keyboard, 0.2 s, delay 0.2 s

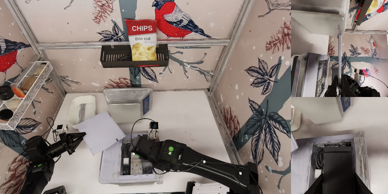R 5 671 309, -19 76 62, 98 21 4, 45. L -307 679 367, 79 9 61, 6 -100 6, 4. Camera 900, -1 74 67, 100 1 0

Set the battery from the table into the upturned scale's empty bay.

R> x45 L> x4
